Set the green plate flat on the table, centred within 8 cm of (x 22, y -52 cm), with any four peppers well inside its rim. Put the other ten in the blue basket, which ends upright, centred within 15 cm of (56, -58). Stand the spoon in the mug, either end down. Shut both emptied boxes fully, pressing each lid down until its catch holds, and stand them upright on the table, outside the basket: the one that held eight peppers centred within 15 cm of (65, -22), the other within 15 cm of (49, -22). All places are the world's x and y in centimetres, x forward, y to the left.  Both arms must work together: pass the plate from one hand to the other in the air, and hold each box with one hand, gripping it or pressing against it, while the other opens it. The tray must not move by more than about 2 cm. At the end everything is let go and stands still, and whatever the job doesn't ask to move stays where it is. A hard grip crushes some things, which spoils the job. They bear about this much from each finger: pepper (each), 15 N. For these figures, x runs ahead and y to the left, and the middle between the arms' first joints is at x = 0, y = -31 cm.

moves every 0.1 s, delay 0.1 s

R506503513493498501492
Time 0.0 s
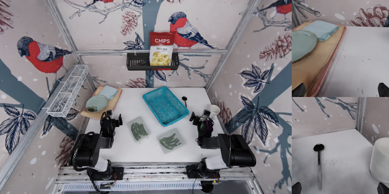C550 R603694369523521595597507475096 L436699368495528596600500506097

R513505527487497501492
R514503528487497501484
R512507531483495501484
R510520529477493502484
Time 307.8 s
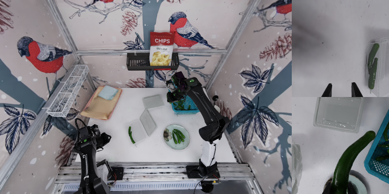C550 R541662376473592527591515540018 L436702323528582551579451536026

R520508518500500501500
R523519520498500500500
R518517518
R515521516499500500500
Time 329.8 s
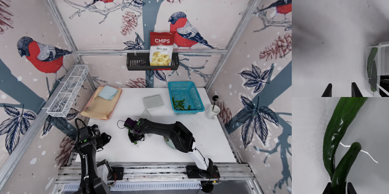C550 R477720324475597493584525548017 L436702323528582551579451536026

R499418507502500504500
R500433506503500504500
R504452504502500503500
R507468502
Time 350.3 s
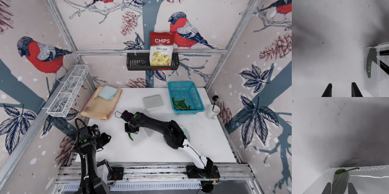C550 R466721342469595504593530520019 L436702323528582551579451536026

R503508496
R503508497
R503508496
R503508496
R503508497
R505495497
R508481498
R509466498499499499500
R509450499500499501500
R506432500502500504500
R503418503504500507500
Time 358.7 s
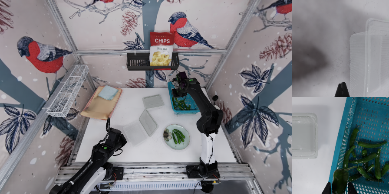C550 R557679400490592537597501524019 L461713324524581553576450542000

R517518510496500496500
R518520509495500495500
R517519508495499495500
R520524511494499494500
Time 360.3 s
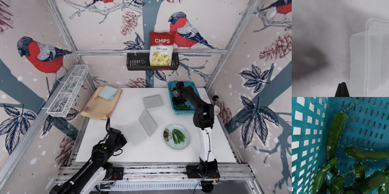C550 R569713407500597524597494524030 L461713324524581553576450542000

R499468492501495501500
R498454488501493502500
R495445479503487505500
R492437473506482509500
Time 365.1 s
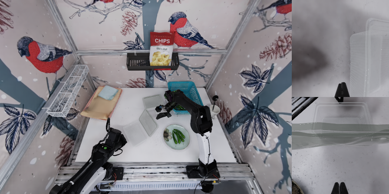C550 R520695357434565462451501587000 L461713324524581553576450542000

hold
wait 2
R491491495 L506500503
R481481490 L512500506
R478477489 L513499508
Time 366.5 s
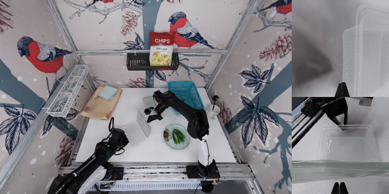C550 R501686345437565457448506585000 L464715325523583551576452544000

R469484490505504503500 L501496503
R468492489505504503500 L498499500
R468498489505504502500 L495500497
R473500493505504502500 L494501496
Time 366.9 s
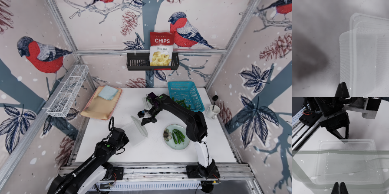C550 R491686339437564457448506585000 L464713326524581553575450543000

R472507494505504502500 L491503493
R472515495505504502500 L488507489497502502500
R477516498505504501500 L489509487496503502500
R479522500506504502500 L489512483495504502500
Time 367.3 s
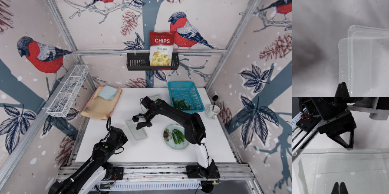C550 R483690333437564457448506585000 L462710327523578558573447543000

R482526503505504502500 L490515481493504502500
R486527505504504501500 L491517481493504502500
R487524506505504501500 L494518482492504502500
R489522507505503501500 L496519482492505502500
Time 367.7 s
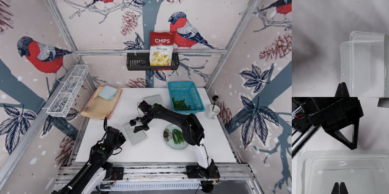C550 R479696331436564458449505586000 L459708327523577559573446542000

R492521506504503501500 L496518484493504502500
R493520506504503501500 L497517485493504502500
R495517506504503500500 L498516486494503501500
R497517505504503500500 L498516486494503501500
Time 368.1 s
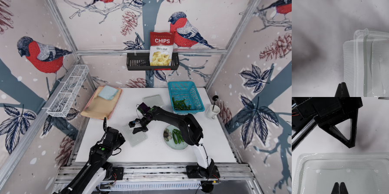C550 R477701331435564459449504586000 L458709326523578558574447542000

R499517505503502499500 L498516486494503501500
R500519505503502499500 L498516487493503501500
R500515506503502499500 L499514489494503501500
R501517505503502499500 L500508493496502501500
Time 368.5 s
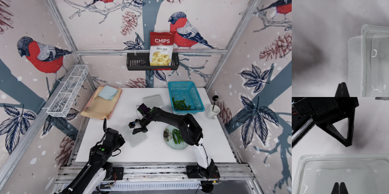C550 R477702330435564459449503586000 L458712324523580556575449543000

R502519505503502498500 L500504496
R503518505503502498500 L500502498
R503518505502503497500
R504518505502503496500
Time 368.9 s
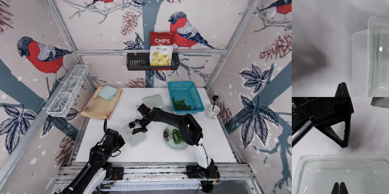C550 R476702331433562459449502586000 L458713322523581553575450543000

R504518505502503496500
R504518505502503496500
R505518505502503495500
R506517504502503495500
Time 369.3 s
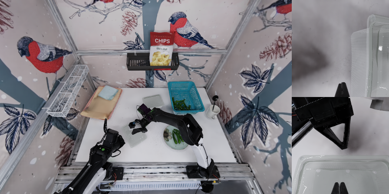C550 R475703330432561459448500586000 L458713322523582553576451543000

R506517504502503494500
R507517504502503494500
R507517504502503493500
R507517504502503493500
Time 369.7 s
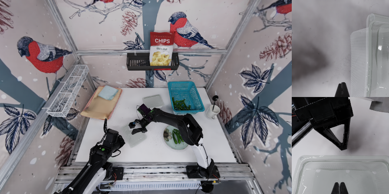C550 R475703330431560459448500586000 L458713322523582553576451543000

R508517504502503493500
R507517504502503493500
R511495504502503493500 L493480493499499503540
R515473505502503493500 L486460485498499506540
R529472506502503493540 L491452483497499510540
R541472504502503495540 L496455483497499514531
R548471505503502500521 L498473478492498518523
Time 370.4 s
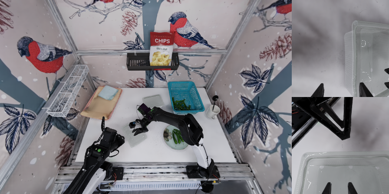C550 R479702330436565459450505586029 L458702320522582553578452541054

R537472505504501503500 L491488482492493516508
R534474504504499504500 L492488485494490516500
R535476501504498505500 L498486486496489516500
R542478500504498505500 L507482485497491517500
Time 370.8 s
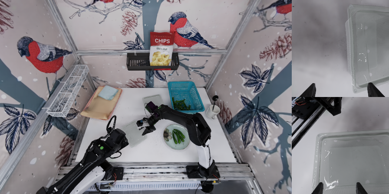C550 R492700332437567461452506587039 L461698313511589544585468542069

R534476501503499506500 L502484492500489513500
R532474501504498507500 L504488493501488513500
R534475499503498507500 L510492491501488513500
R541476497502498506500 L522491488500491514500
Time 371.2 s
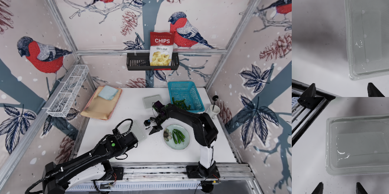C550 R506700333438568462452505588039 L469696308497592539588484544069

R532476498502498506500 L515493494501491511500
R532476497502498507500 L514498500503491508500
R534477495502497507500 L516501505504492506500
R542477495502498506500 L526506507503494507500
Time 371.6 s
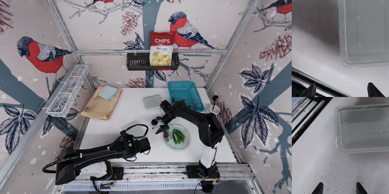C550 R516699334438568462452505588039 L476698305487593535587494548069

R533477496502498506500 L522504507503496505500
R532477494502498506500 L524506510504497502500
R534479493502497506500 L526508512504498501500
R537480493501498505500 L529511513504498502500
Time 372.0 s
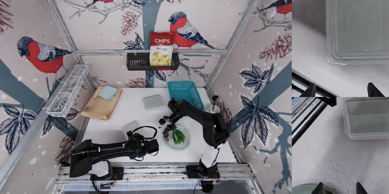C550 R528698335437568462452504587039 L484702306480592533586500551069

R534480495502499505500 L526510513504499501500
R520481492502498504500 L516510512504499500500
R509482491502497504500 L508509512504499500500
R503483492502498503500 L503509511504499501500
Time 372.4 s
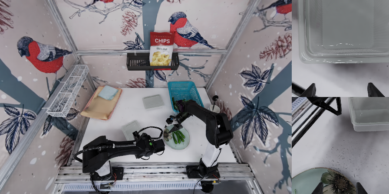C550 R537697335436566461452504587039 L491708308480592533586501551069

R502484494502499503500 L499510510503499502500
R502485495 L495510509503499503500
R501485496 L493509508503500504500
R501487497 L493508508503500504500
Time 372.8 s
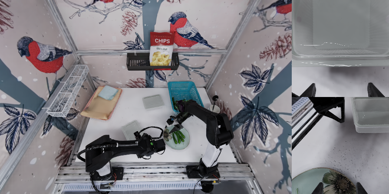C550 R537695334436566461450502586039 L493712310482592534585498552069

R501491498 L493507508503500504500
R500495500 L493507508503500505500
R499498500 L492505507502501505500
R498498501 L492502506502501505500
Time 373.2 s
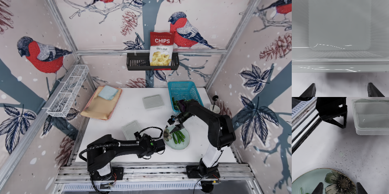C550 R538693333435566461450501586039 L494715311482592534585497552069

R498499501 L491500506502501505500
L491499505502501505500
L491499504502500505500
L491499504502500505500
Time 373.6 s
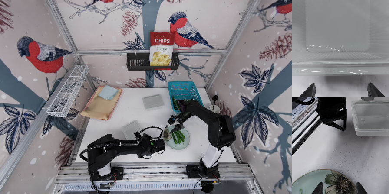C550 R538693333434565461450501587039 L494715311482592534585497552069

L491499503502500505500
L492499502501500505500
L493499501500500504500
L496499500
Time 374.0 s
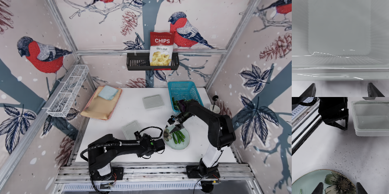C550 R538693333434565461450501587039 L492715312479591536585500552069

hold
hold
hold
L502499500
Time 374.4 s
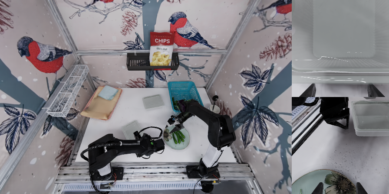C550 R538693333434565461450501587039 L491715312477591535585501552069

L503499500
L503499500
L503499500
L503499500
L503499500
L502499500
hold
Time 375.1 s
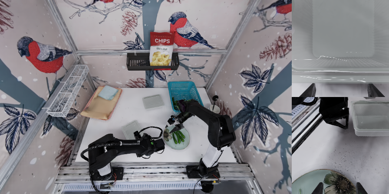C550 R538693333434565462450500587039 L491715312477591536585501552069

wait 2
L495500511
L490500522
L481503532500504499500
L477506535501509498500
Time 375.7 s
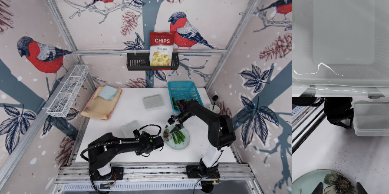C550 R538693333434565462450501587039 L489715316476591534585502553069

L479506528501512498500
L482503530502514498500
L485501535502516497500
L486501533502514497500
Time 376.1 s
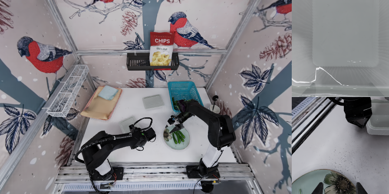C550 R538693333434565462450501587039 L479717327478591535588503547069

L487500534502515497500
L489500535502517497500
L490500532501515497500
L490499534502515497500
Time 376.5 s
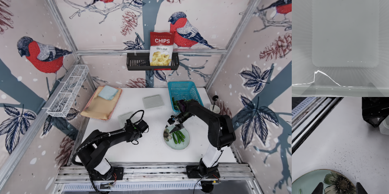C550 R538693333434565462450501587039 L472717336480591537592504539069

L492499536502516496500
L494499534502515496500
L495499538502515496500
L498499543502517496500
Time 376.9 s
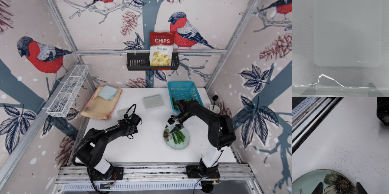C550 R538693333434565462450501587039 L465718345484591537595505530069

L500497543503515495500
L501495546504515495500
L501495547504516495500
L502496544505514495500
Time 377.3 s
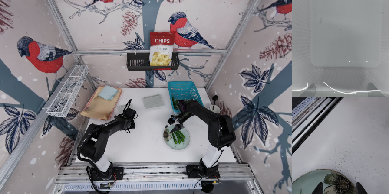C550 R538693333434565462450501587039 L461718356488592536598505519069

L501495546505515496500
L502495547505515496500
L502495545505514496500
L502495547505514496500
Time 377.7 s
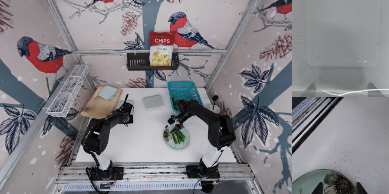C550 R538693333434565462450501587039 L458718368493593537600504508069

L502495548504514496500
L503495544504513496500
L503496544504513496500
L504498542503514496500
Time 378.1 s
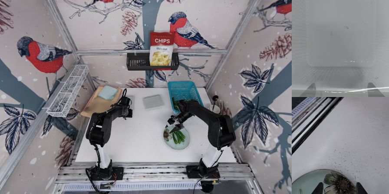C550 R538693333434565462450501587039 L457718381497592539600503498069

L505498540502513497500
L505498541502513497500
L505498542502514497500
L505498538502512496500
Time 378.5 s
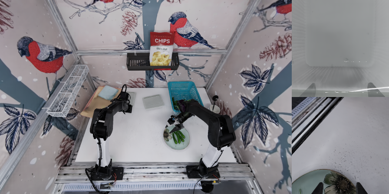C550 R537693333434565462450501587039 L456718394502592539599503488069

L505499539502513497500
L507499539501513497500
L508499537501512497500
L502482507501509496500
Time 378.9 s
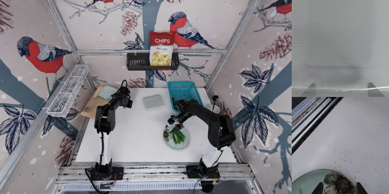C550 R537693333434565462450501587039 L456718407506592540597503478069

L495466476500506496500
L490449457500504496500
L489431456504503496500
L494441475507502496500
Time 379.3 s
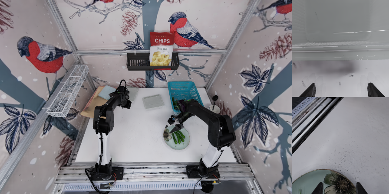C550 R537693333434565462450501587039 L454712399507594534596502473069

L499466489506502496500
L503492498503502496500
L504504498500502497500
L504503500501502497500
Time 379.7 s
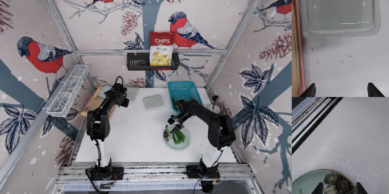C550 R537693333434565462450501587039 L452700395508592538596503473069

L504501502502502497500
L503500503503502497500
L502497505503501497500
L501495506504500498500
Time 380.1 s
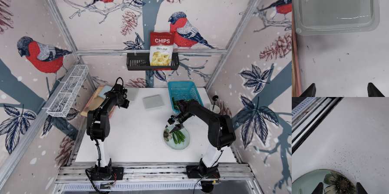C550 R537693333434565462450501587039 L453702394510592537596501472069

L501494505503500499500
L501495503
L500496501
L500496500
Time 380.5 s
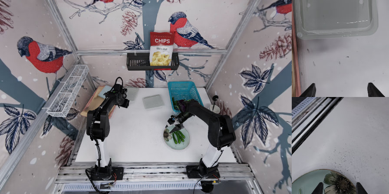C550 R537693333434565462450501587039 L453701395512591539596500471069

L500496500
L500496500
L500496500
L500497500
L500497500
L500497500
L500498500
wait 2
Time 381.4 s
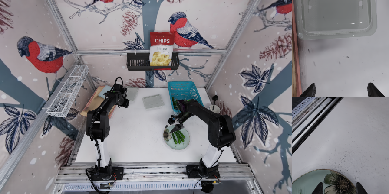C550 R537693333434565462450501587039 L453700395512591539596500471069

hold
hold
hold
hold
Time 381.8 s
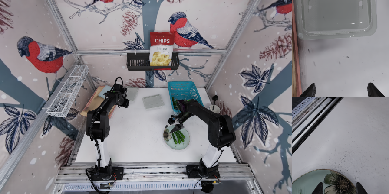C550 R537693333434565462450501587039 L453700395512591539596500471069

done
